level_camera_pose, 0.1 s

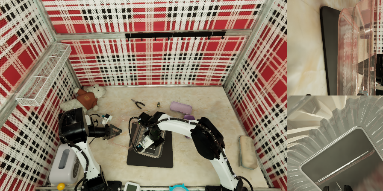R 31 869 380, -7 99 -9, -61 3 79, 17. L -176 850 452, 91 39 17, 41 -91 -11, 48. Camera 899, -2 75 66, 100 3 0
R508717345493599491439503579017 L456712363591539517541409489048

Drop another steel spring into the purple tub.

R507720345492599492438502579017 L456712363591539517541409490048
